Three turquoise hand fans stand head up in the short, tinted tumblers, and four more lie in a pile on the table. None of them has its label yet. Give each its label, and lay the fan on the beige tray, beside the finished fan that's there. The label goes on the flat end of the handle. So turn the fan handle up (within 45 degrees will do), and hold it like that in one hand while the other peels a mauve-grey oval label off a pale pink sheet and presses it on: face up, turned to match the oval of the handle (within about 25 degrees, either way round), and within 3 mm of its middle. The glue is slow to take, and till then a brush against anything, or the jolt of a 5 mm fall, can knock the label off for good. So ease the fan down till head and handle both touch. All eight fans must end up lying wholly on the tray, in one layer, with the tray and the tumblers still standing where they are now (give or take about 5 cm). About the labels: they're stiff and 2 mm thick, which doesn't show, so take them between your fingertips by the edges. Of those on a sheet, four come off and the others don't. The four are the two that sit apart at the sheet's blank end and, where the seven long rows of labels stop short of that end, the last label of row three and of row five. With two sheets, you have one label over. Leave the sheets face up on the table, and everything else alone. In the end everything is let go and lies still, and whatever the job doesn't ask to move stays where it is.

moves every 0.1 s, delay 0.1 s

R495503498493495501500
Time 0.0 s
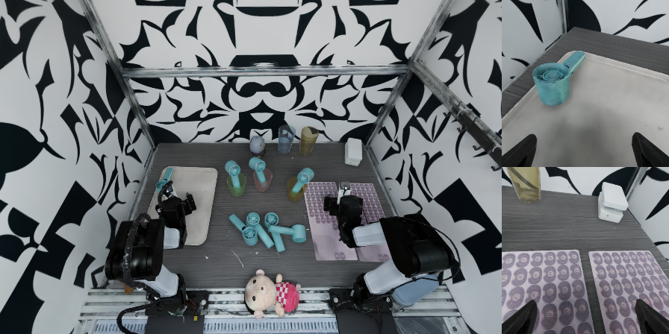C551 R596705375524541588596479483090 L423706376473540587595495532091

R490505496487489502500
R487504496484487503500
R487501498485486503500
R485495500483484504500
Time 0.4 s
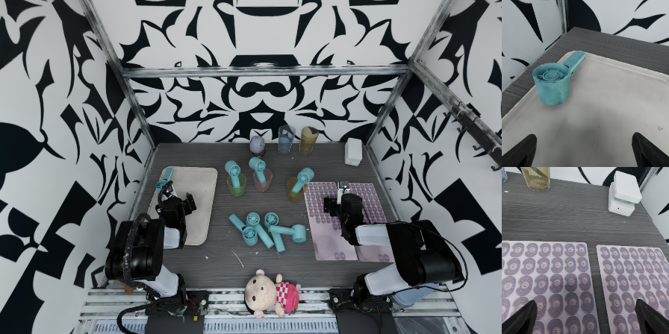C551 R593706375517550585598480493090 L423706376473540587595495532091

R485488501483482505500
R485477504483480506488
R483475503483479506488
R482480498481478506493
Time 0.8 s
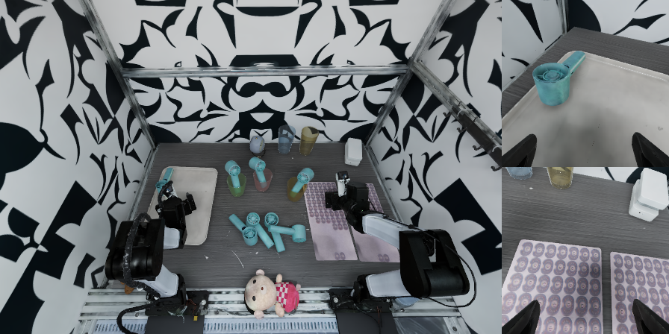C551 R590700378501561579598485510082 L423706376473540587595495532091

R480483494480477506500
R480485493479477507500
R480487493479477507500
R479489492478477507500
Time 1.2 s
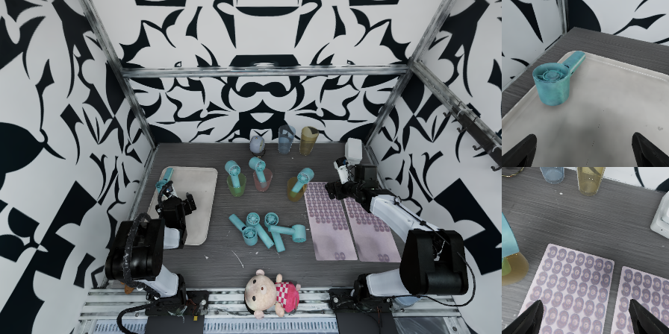C551 R586690382483571569595493531079 L423706376473540587595495532091

R479489490478477507500
R477488491478478507500
R476488490478478507500
R474490489478478507500
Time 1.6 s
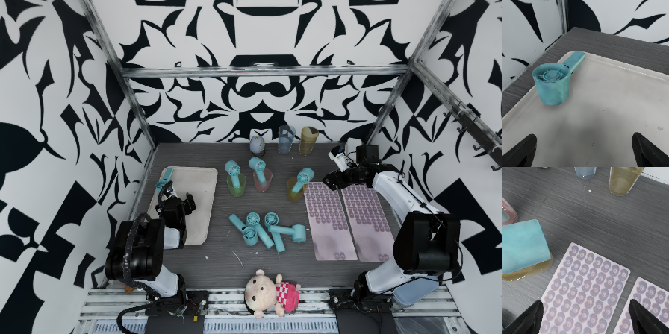C551 R581684385467580551587504549079 L423706376473540587595495532091

R472491488478478507500
R469493488477477507500
R467494487478478507500
R472498483482483506500
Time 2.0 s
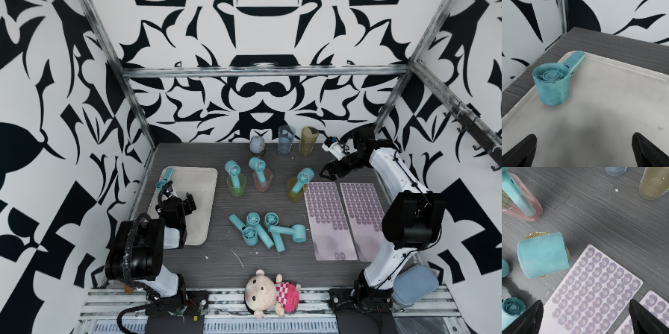C551 R576679390456584531576517563079 L423706376473540587595495532091

R478500482485487505500
R483498486489490505500
R485496496492492504500
R485498497493493504500
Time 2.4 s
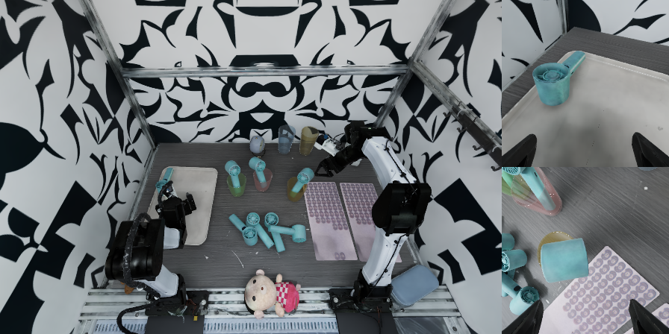C551 R570678390451586517568525569079 L423706376473540587595495532091

R486499496494493504500
R487499495494494504500
R488499496495494503500
R488498497495495503500
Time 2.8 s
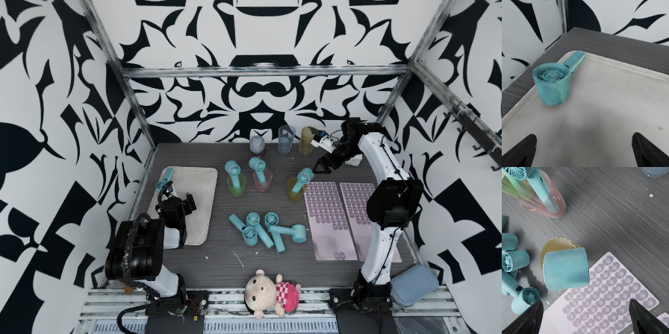C551 R568678392450585514564527572079 L423706376473540587595495532091

R489499496495495503500
R490500493495496503500
R492501491495497503500
R493501491495497503500
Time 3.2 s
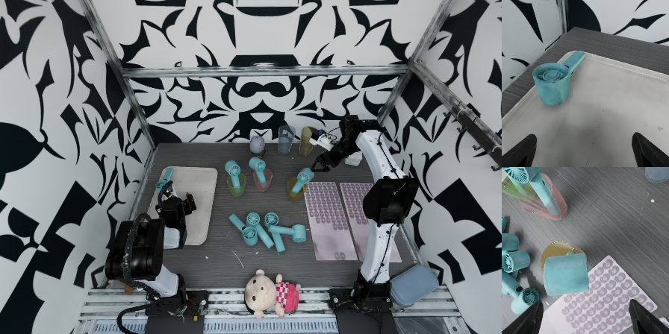C551 R567678394449585512563527573079 L423706376473540587595495532091

R493501492496498503500
R493500492496498503500
R494500494497498503500
R496501495497498502500
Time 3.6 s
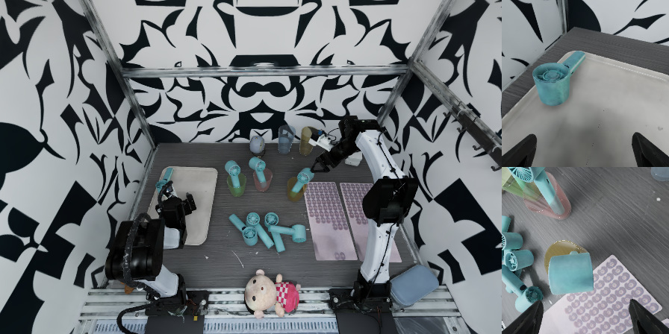C551 R566677392448585510561529573079 L423706376473540587595495532091

R498501498
hold
hold
hold
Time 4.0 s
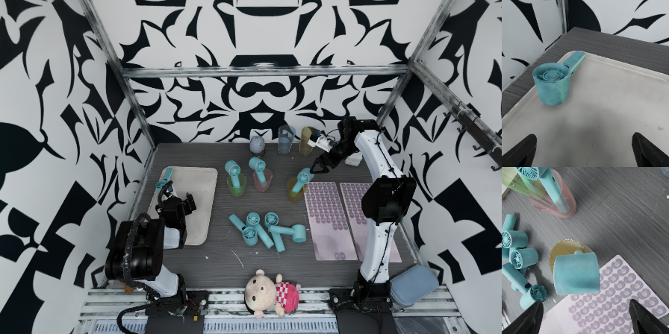C551 R565678391446584507560532573079 L423706376473540587595495532091

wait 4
R495506498498499499500
R489513495496497499500
R485519495494496498500
R485524495493495498500
R488525496493497498500
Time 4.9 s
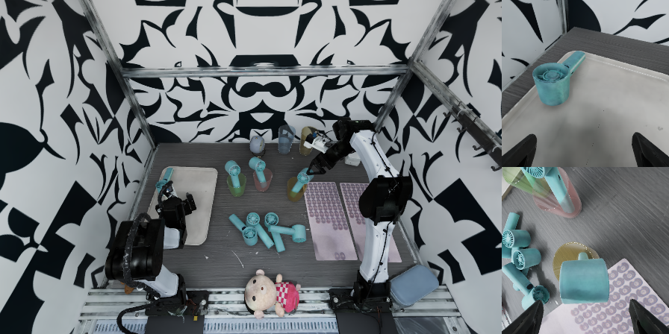C551 R561680390446584502557534575079 L423706376473540587595495532091

R491522497495498498500
R493518498497499498500
R494519499497499499500
R495520501
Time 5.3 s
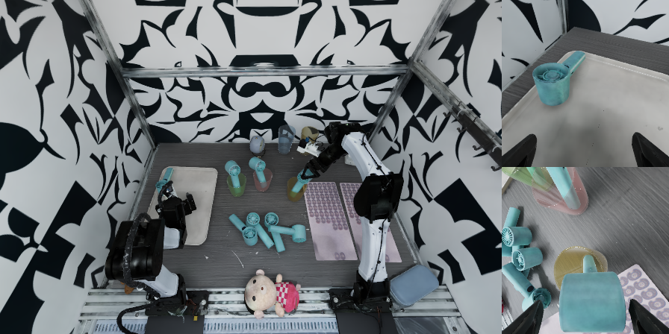C551 R557686389447585496554537575079 L423706376473540587595495532091

R496520502
R498516500
R499511498498501499500
R501507499
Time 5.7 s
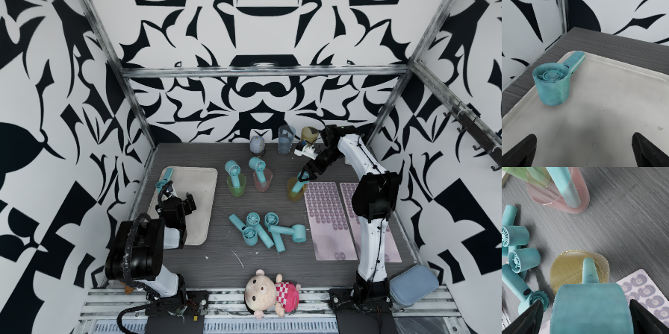C551 R555690389447585494553538575079 L423706376473540587595495532091

R501505499
R502505499
R502505500
R502504499499502499462
R502504499499502499462
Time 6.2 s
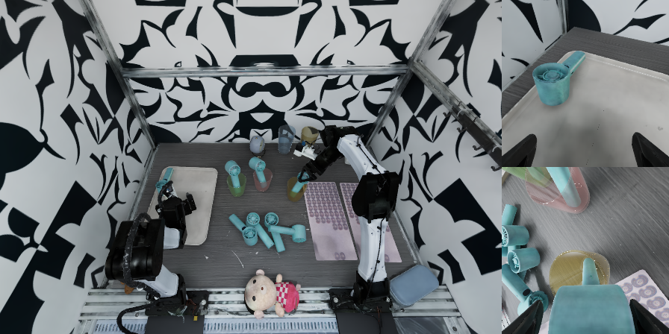C551 R555690389447585494553539575070 L423706376473540587595495532091

R502504499499501499480
R502503499499501498489
R502503499499501498488
R502503499499501498488
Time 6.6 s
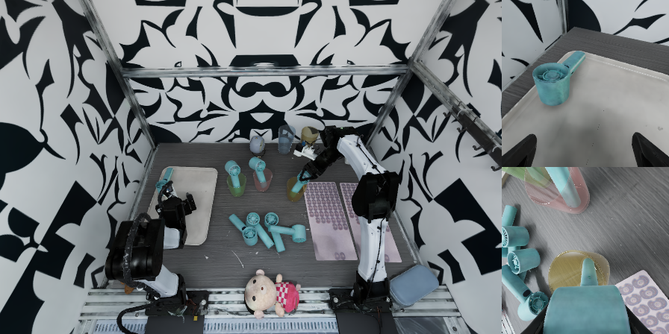C551 R555690389447584494554539575053 L423706376473540587595495532091

R502503499
R502503499
R504495497501500498490
R506488496
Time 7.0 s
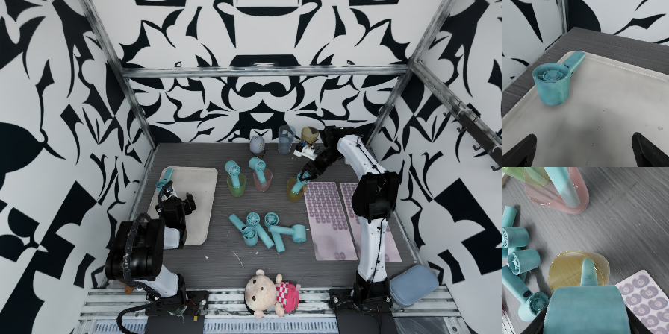C551 R555691389446584494554539574053 L423706376473540587595495532091

R506481495503500499490 L508504495493501496460
R507474495505500499490 L516507489485501491460
R508465493507501499490 L520507488483501489473
R507456492509501500490 L519507489483501489493
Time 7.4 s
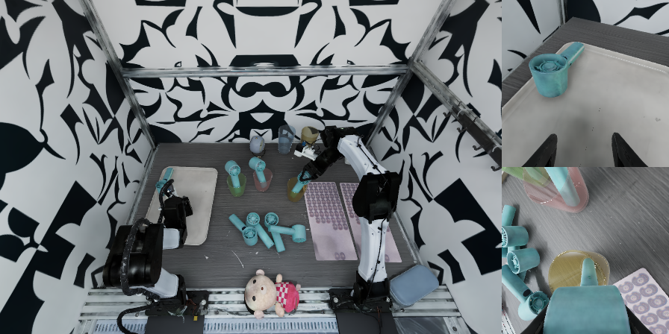C551 R556690388448585495555538574053 L425706374475547585595494532050

R505446491512501502490 L524503489482502487500
R504440491514501504490 L531494490481503485500
R504438490515501504490 L537478494484504483500
R504439490515501505490 L539472495484504482500
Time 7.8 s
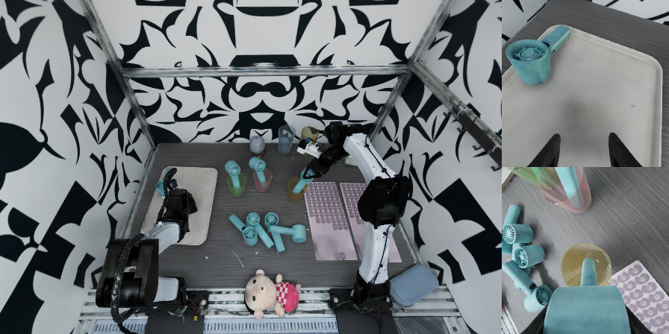C551 R557680386449586502555531577053 L433703374484560578595487529045

R503442491517501504490 L538479490481504482500
R501444492518502504490 L538484486479504482500
R495448494522504503490 L538484484479504483500
R487449498526505503490 L538483484479504483500
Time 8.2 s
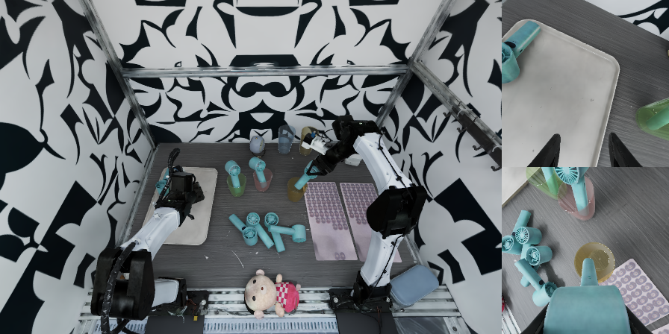C551 R558668382448585512556523580053 L445691376499569572593474526045

R478454499529506503490 L538483484478504483500
R469454501532506503490 L538485483477504483500
R465458500534507503490 L538484482477504483500
R465459501535509504490 L538483481477504483500
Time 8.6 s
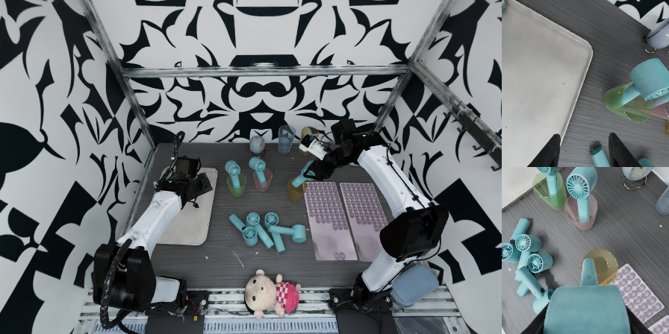C551 R551663375451583528559507581053 L457682375515578560589463526045

R465459502536510505490 L538481481477504484500
R465457503536510506490 L538480481478504484500
R465456504537510507490 L538480481477504484500
R465455504537511508490 L538480480477504484500
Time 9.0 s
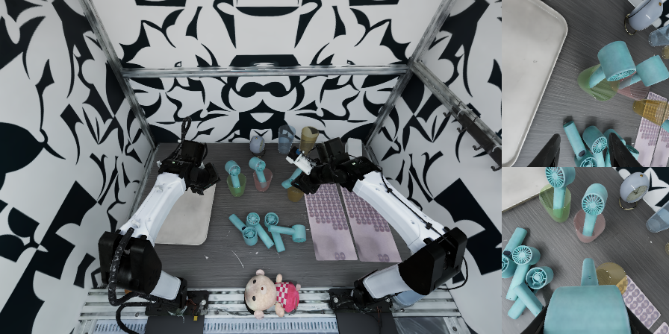C551 R540663367455576547560487579053 L468674374530583546584454529045

R466454503538512510490 L538479480477504484500
R466452503538512511490 L538478479477504484500
R466450503538512513490 L538477478477504484500
R465448503539513514490 L537477478477504484500
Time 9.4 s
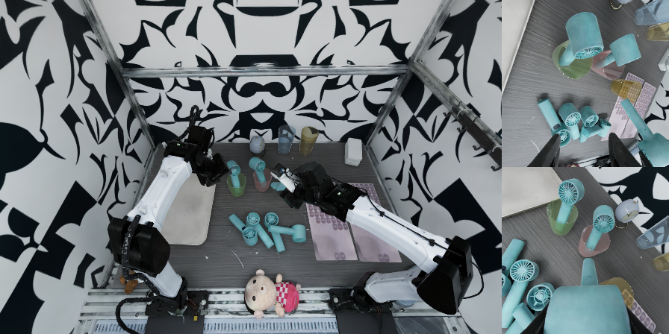C551 R527666360458564564561467572053 L480665373545584531578446533045

R465448504539513516490 L537481480478504485500
R467448504537513517490 L534486482480503487500
R477448510530512517490 L525493485483502491500
R482456512524510515490 L518499487487502494500
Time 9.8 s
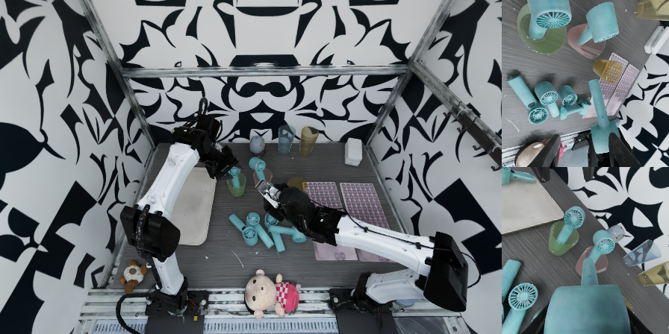C551 R516666355460544580563450560053 L491658371557580518571441538045

R486461510519508513490 L513501490490501496500
R486467507516505511490 L511502493492501497500
R485471504513503510490 L511501495494501497500
R488472504512502510490 L509501496495501498500
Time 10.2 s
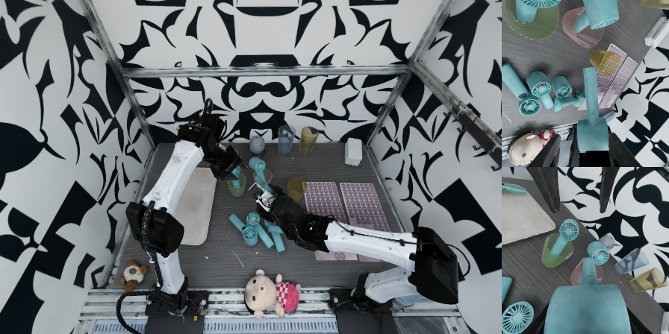C551 R511666355462534586566445551053 L494658370560579512570441541045

R490471504511503510490 L508501496495501498500
R490471504510502510490 L508501497496501498500
R489471504510502510490 L507502497496501499500
R490472504509502509490 L507502497496502499500
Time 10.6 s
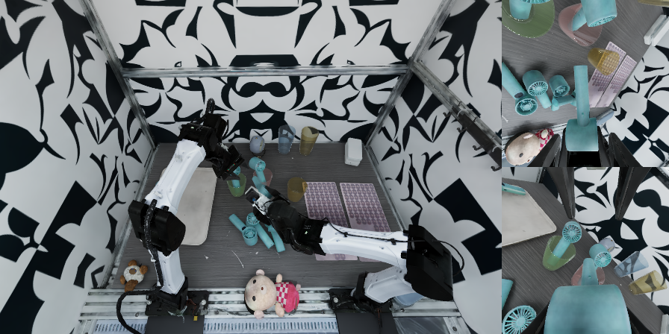C551 R509668354462531587566443549053 L496658370561579511569441541045

R490473503509502509490 L507501497496502499500
R492472504508502509490 L506501497496501499500
R494471505508502510490 L505502495496501499500
R496470506507502510490 L504501494496501499500
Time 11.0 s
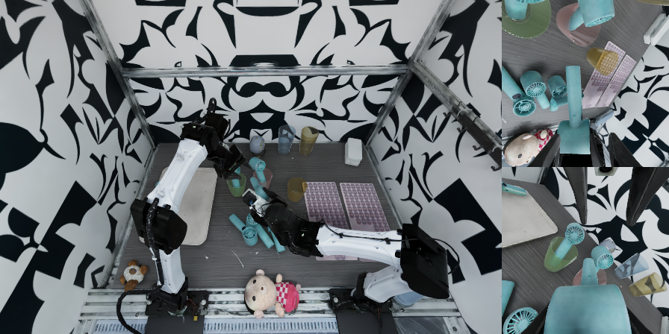C551 R507669353462530588565441548053 L497658371561579511569441541045

R496469506507502510490 L503501494496501499500
R496470506507502510490 L503501495496501499500
R496470506507502510490 L503502495496501499500
R496471505506501509490 L503502495496501499500
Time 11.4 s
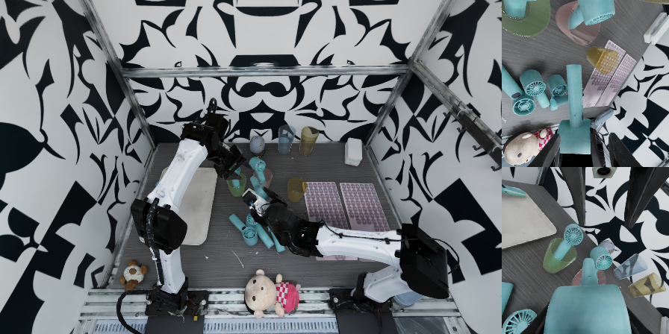C551 R507668354462528588566441547053 L497658370561578510569441541045

R496475504505501508490 L502501496
R496479503504501506490 L501500498
R497483503503500505490
R498490501501500503490
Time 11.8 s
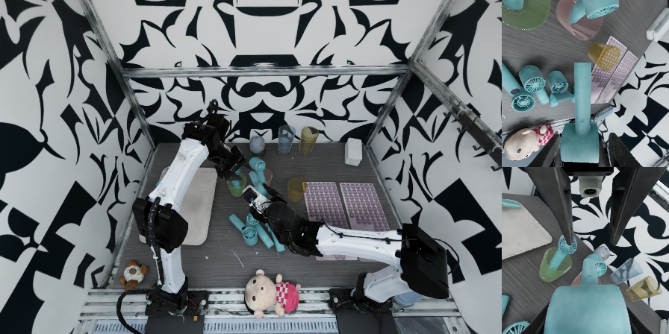C551 R506663355462522590570443544053 L498658369562578507569441542045

R500497500
hold
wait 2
L507506504502500500500
L515512507504500499500
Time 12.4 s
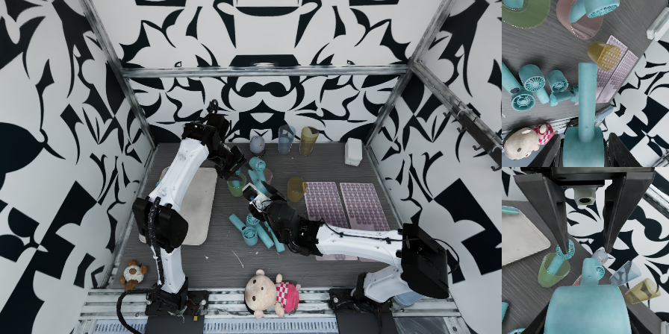C551 R506661355462521590571444543053 L498658369562578507569442543045

L520518507503500499500
L521522506
L517517506503499499500
L513517506503499500500
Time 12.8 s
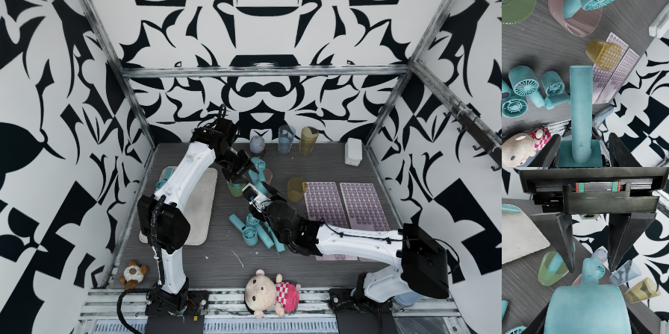C551 R506662355462521590570443543053 L504664369563577505569441542045

L510515505
L508513505503499501500
L504510503
L500507501501499502500
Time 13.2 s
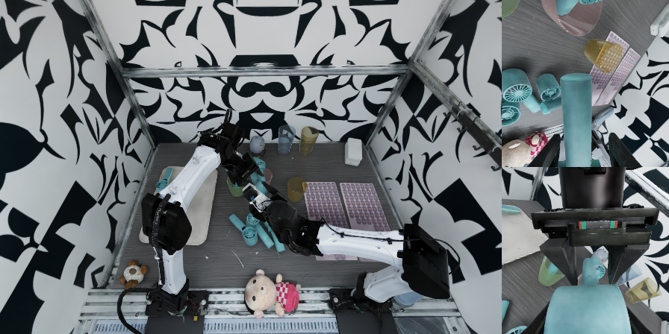C551 R506661355461521590570444544053 L508668370564577505569440541045

L498505501
L497504501
L497504501
L497504501
L497504501501499502466
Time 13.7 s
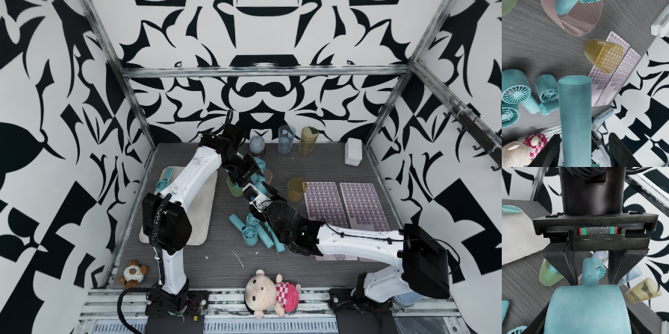C551 R506661355461521590570444544053 L509669370564577505569440541045

L497504501501499502466
L498503501501500502482
L499501502502500501490
L499501502502500501490
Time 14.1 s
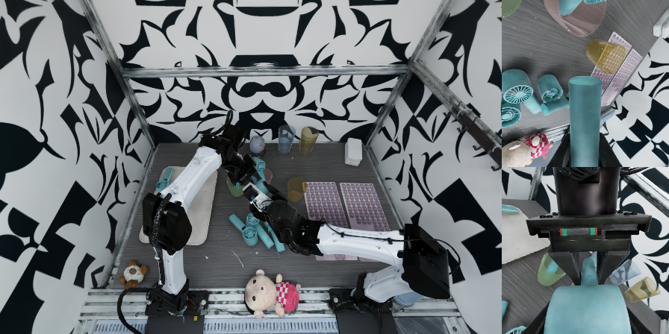C551 R507661355462522590571444543053 L508669369563577505569441542022

L499501502502500501490
hold
hold
R499499500501500500528 L498498501
R499499500501500500528 L498498500
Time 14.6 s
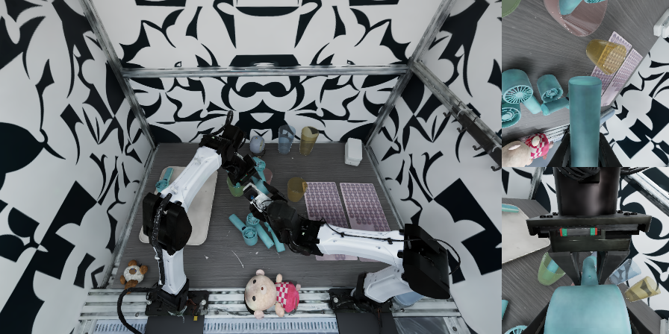C551 R507661355462522590571444543056 L508670370563578505569441542022

R505499491500501499516 L498496500
R512503481499502497500 L501492498
R518507474497501495500 L502490498500501497490
R524517472495501491500 L503490497500501496490
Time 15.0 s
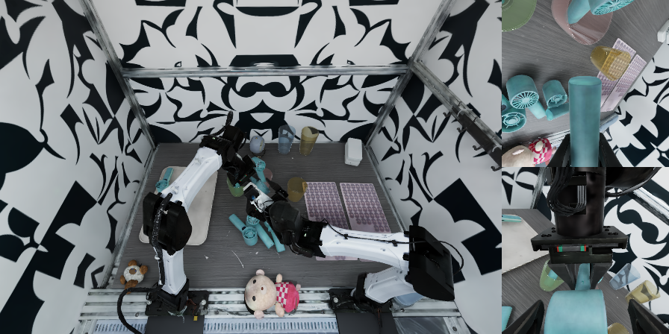C551 R506656352459517590573447543077 L507672371560580507571443542022

R529532478491499486500 L503490497500501496490
R531542481488498482500 L503490497500502496490
R534551486484495478500 L503490496500502496490
R536556489481492476500 L503491496499501496490
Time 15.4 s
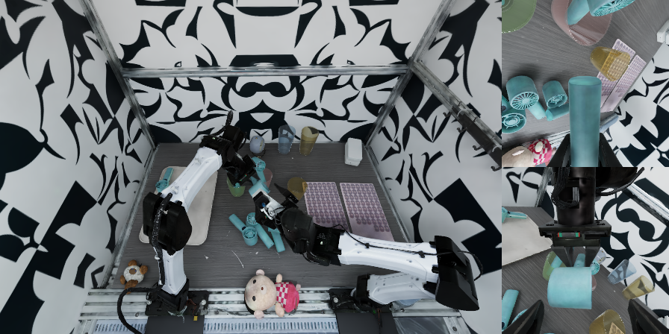C551 R513655345458521588570446547077 L507672371560580508571443542022

R539560492479491475500 L503491497507504498490
R543563494478491474500 L503492499515507500490
R542564493477490473461 L502494497522510502490
R542564491477489473461 L502495496527511504490
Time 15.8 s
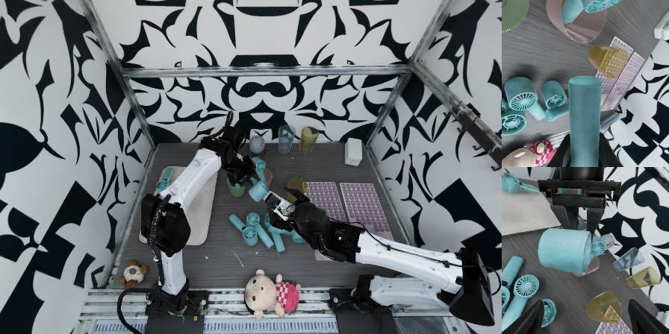C551 R523661345455539581559444559068 L507671370561579509572440536022

R542563490477488474480 L501496497530511506490
R543561489477488475500 L501497499531511506490
R543559488477488475500 L501498501532511507490
R543558486476488476500 L501498502532511506490
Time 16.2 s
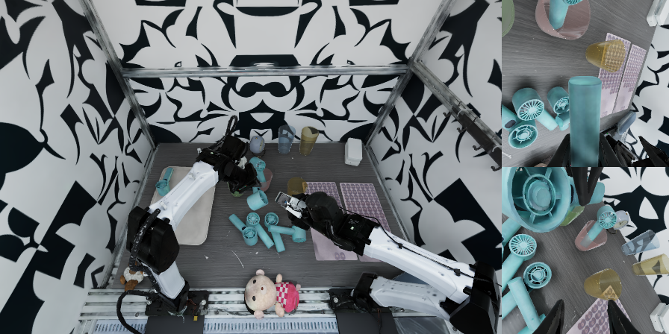C551 R535671347459557571545445571039 L508671364559578520578438512022

R543555485476488477500 L501497503532510506490
R543552485476488478500 L502495503533510506490
R541549485475488479500 L502493503534510506490
R541547484475488479500 L503492503534510506490
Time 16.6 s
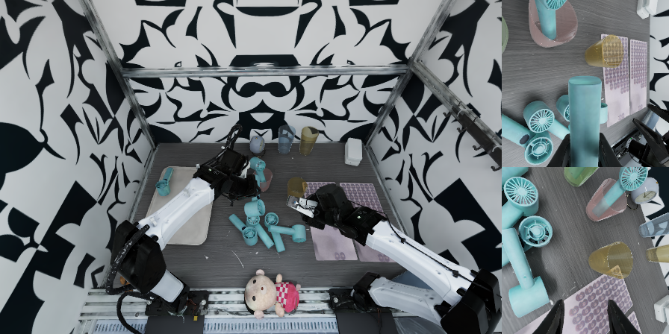C551 R548681348466574558531451581039 L508673360558575531581443486022

R541545483475488480500 L502492504534510505490
R543544482475488481500 L502491504534510505490
R543543481474489482500 L502491504534509505490
R543542480474489483500 L503489503534509504490
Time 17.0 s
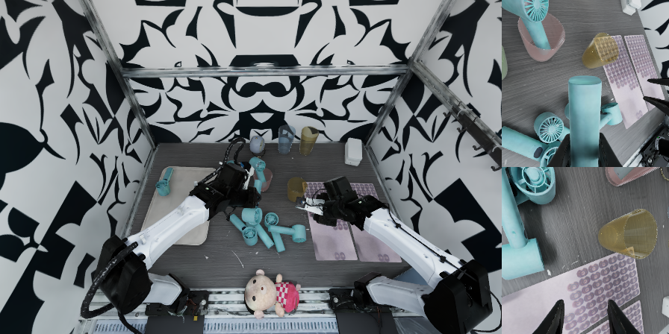C551 R561689350476587543519460590039 L508675355559569542581455462022

R543541479473489484500 L504487503534509504490
R543540478473489484500 L504486504534509503490
R542538477473489485500 L504485503534508503490
R541537476473489486500 L503485503534508503490
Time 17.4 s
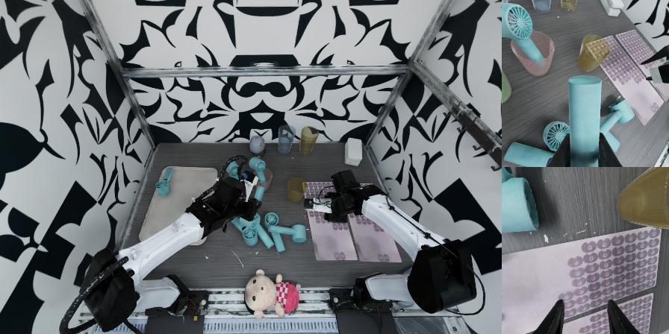C551 R573698352487595528509473596039 L508676351562561550576471442022

R538536477475492487500 L503484501534508503490
R535536477477493488500 L504482501535508502490
R526536478480495491500 L504482500535508502490
R520534479483497493500 L504481499534507501490
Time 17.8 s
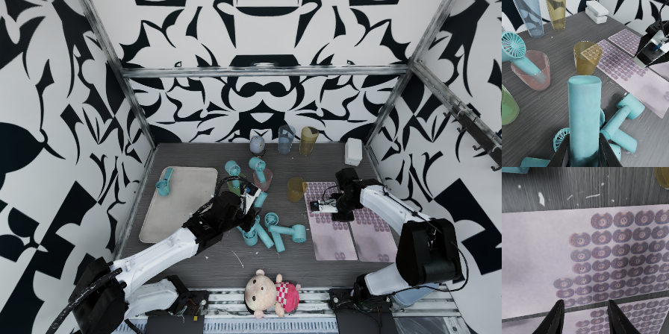C551 R583706353495599514501486599039 L508678347566550556569492428022

R513526479486498495500 L503479504527504499490
R509526478488499496500 L503478503527504499490
R507527476488500497500 L503478502527504499490
R507528473487501498500 L502481500524503499490
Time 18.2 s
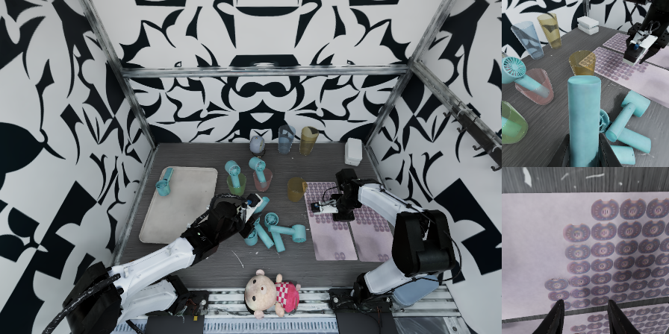C551 R585710355497599513499487599039 L509678344569540560561510422022

R507527470485501498500 L501484501519502499490
R507523469485501498500 L501484503516501498490
R506522469485500498500 L500487502514500497490
R506523467484500498500 L500490500512500497490
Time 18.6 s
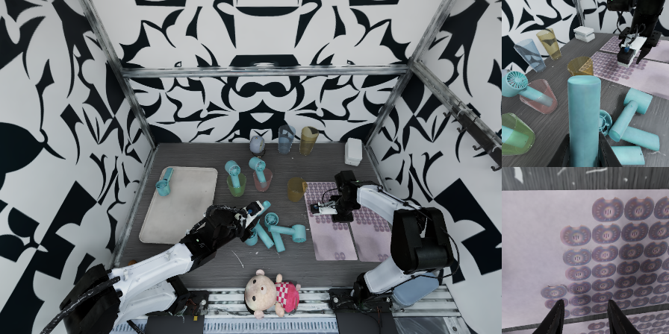C551 R585713355497599513499487599039 L509678343572535560556522420022

R507523466484500497500 L500491500511500498490
R507523465484501497500 L500490501511500497490
R507521466484501498500 L500487503510499497490
R506519467485500498500 L500486504508499496490
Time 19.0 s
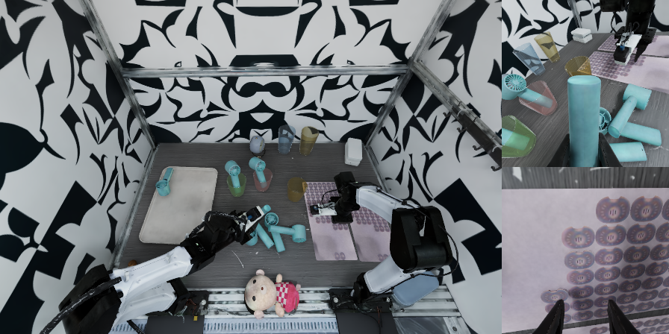C551 R585715355497599512499488599039 L509680341573533560553528420022

R506518467485500498500 L501485505507498495490
R506517467485500498500 L501485505506498495490
R506517467485500498500 L500487505506497496490
R506516467485500498500 L500488505505497496490
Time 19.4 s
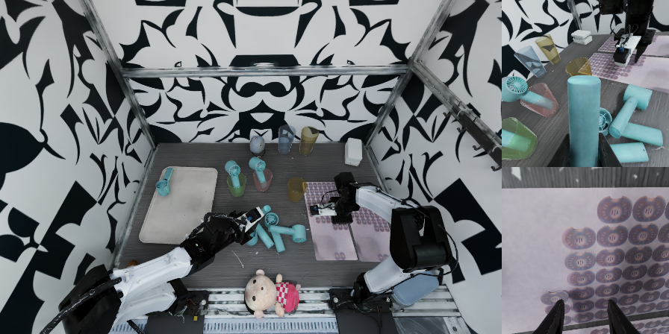C551 R585716354497599512499488599039 L509679341573532560553529420022

R506514470486500498500 L500489504505498496490
R504509476489500498500 L500491504504498497490
R503504484492500498500 L500494502502499498490
R502501490495500499500 L500496501
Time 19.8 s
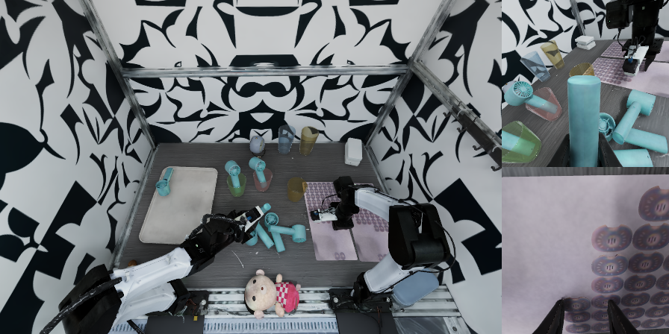C551 R586719349499600503499497600039 L509677342573527562555531422022

R501500495
hold
hold
R500499502
